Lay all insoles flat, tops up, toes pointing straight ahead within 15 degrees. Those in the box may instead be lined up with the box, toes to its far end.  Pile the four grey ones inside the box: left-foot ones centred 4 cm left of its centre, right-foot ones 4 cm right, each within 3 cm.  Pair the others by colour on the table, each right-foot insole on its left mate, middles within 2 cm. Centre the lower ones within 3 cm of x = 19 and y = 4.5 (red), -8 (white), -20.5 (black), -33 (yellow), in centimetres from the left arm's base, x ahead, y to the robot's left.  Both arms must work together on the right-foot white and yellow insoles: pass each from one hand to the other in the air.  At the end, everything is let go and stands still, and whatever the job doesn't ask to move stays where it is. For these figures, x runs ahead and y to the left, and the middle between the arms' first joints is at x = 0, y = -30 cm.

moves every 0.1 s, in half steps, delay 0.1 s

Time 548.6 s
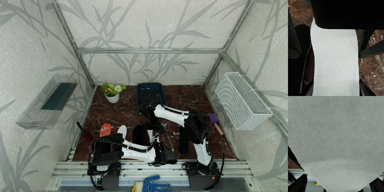C550 R511699325498595469600502499093 L512701315500571570600499501057

R510468549518498495500 L497500496
R508450553516498494500
R525466545514498493500 L482500500
R550496530511498490500 L469500501
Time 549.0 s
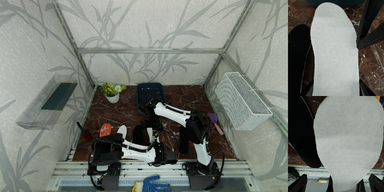C550 R508691329494596472600506499093 L512701315500571570600499501057

R582526515513502486500 L442500501
R597526511522504491500 L426500502499498502490
R568508524528502498500 L448500502
R561504536535504501500 L449502504
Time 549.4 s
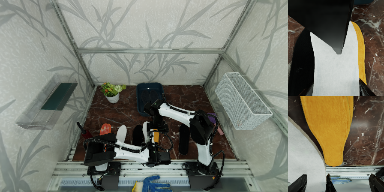C550 R522695324500595470600499496093 L501700315499571570600501501057

R561514540540506499500 L439506506497498501490
R578524531538510494500 L424508506496496503490
R585522532543514494500 L424504506495496502490
R582520537546516496500 L425506504494498504490
